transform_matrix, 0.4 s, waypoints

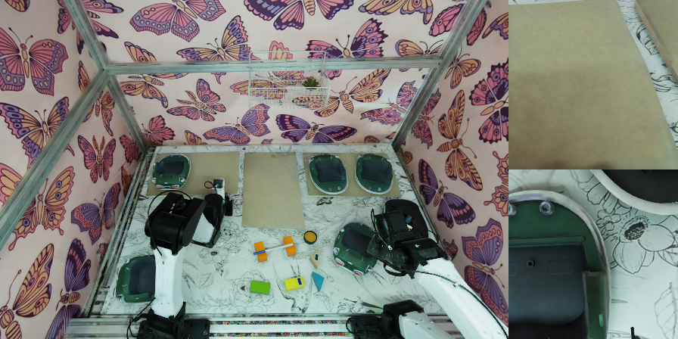R 201 -316 101, 41 -22 -88, -57 -82 -6, 44. L 469 197 15, 92 -9 -39, -10 -99 -1, 22. Camera -116 61 883, 63 1 -77, -1 -100 -2
right matrix: 0.709 -0.572 0.412 0.201 -0.532 -0.818 -0.218 -0.316 0.462 -0.064 -0.885 0.101; gripper: 0.044
left matrix: 0.382 -0.104 0.918 0.469 -0.045 -0.995 -0.093 0.197 0.923 -0.006 -0.385 0.015; gripper: 0.022

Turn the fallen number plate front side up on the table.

right matrix: 0.710 -0.572 0.412 0.201 -0.532 -0.818 -0.219 -0.316 0.462 -0.064 -0.884 0.101
left matrix: 0.340 -0.104 0.935 0.474 -0.033 -0.995 -0.098 0.199 0.940 0.003 -0.341 0.020; gripper: 0.000
